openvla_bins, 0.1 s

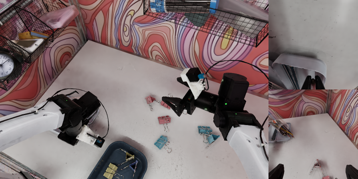R 137 0 596, -75 -32 57, 61 -67 43, 94. L -230 179 677, -22 49 85, -39 75 -53, 5. Camera 722, 0 -53 -85

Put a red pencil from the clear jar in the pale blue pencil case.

128 128 128 128 128 128 255 128 128 128 128 128 128 0
